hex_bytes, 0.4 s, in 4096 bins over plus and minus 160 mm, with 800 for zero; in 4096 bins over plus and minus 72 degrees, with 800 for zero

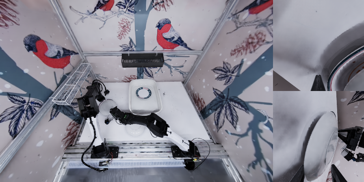R -241 752 370, -65 51 57, -38 -86 34, 46. L -395 771 510, -14 98 11, 73 18 -66, 0. Camera 794, -1 77 64, 100 1 0

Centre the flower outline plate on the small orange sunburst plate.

8018147F180080080080C7FA88F7E27EE7F6817FFF
